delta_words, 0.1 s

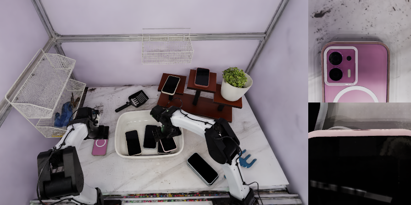R 62 847 451, -1 99 11, 96 -2 29, 88. L -297 809 443, 1 94 35, 100 -2 2, 88. Camera 878, 0 77 64, 100 0 0

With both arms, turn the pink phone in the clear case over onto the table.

R right 1 up 1 near 1 tipaway 0 close 2 L right 0 open 1
